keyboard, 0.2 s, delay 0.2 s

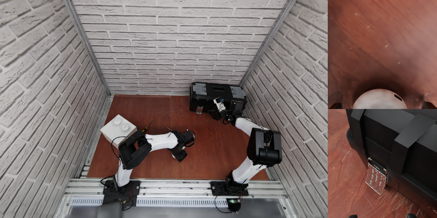R 359 739 588, -48 52 71, 84 2 55, 43. L 97 857 313, 8 99 7, 65 0 -76, 73. Camera 877, 1 78 63, 100 -2 0

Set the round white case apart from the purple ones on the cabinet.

L> d1 s1 x4
